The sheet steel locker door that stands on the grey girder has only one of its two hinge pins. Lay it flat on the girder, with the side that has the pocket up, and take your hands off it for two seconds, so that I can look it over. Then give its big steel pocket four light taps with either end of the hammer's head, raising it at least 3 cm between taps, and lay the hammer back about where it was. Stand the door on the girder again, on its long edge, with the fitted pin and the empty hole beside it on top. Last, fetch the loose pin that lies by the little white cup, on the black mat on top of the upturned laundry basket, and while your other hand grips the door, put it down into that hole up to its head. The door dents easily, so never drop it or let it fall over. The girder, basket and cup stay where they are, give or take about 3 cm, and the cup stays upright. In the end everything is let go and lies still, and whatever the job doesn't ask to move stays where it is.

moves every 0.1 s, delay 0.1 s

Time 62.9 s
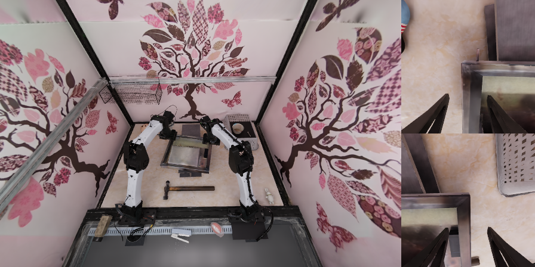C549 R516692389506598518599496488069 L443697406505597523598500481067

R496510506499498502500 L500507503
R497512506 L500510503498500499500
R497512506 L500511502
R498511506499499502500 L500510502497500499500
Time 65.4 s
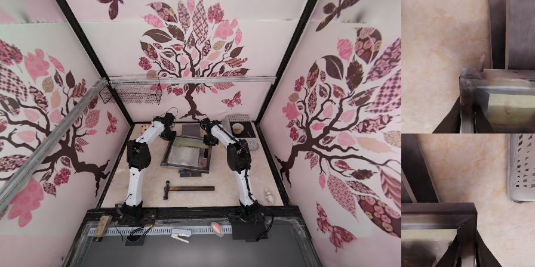C549 R515700392504599515599498490019 L442704408505598521598499481018

R499496501501500501484 L502497500500500499482
R499496501500500501483 L502497500500500499482
R499496501500500501483 L502497500500499499482
R498488502503499501490 L501488500502499499490
R498479502505499501490 L501479500505499499490
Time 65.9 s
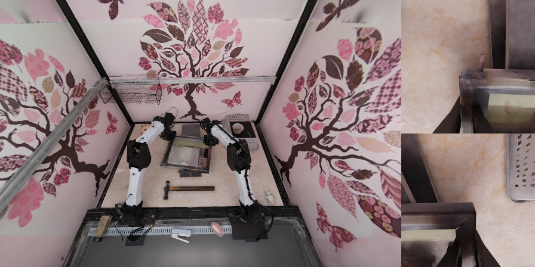C549 R515700392504599515599497489018 L442704408505598520598499481018

R498456503511499500490 L500454500511499499490
R496433504517498500490 L499430499516498499490
R497415505523498500490 L497411498523497498490
R498422504521499501490 L497418500521498498490
R499419502523499502490 L497416499524498498490
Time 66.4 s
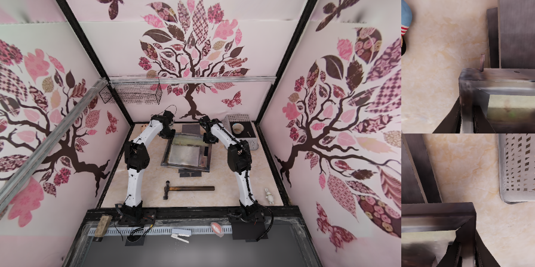C549 R515691393507597523599495491018 L442695408504596527598500483018

R499428502523499502490 L498426500525499498490
R500432501525498502490 L499429500527499498490
R499432501528498503490 L498427500530499499490
R499431502530498503490 L499425501533499499490
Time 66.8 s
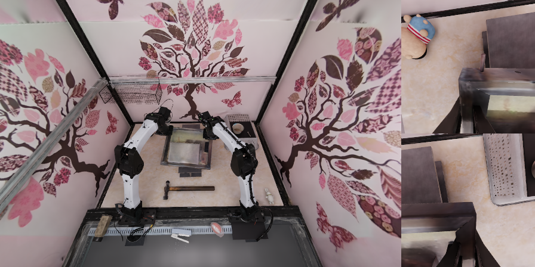C549 R515678393508592538600495492018 L442681406505591541599501485018

R499430503532497502490 L498425501535498499490
R498430504533497502490 L498425502536499498490
R498430503534497503490 L498424501537499499490
R498429502535497502490 L499423501538499499490
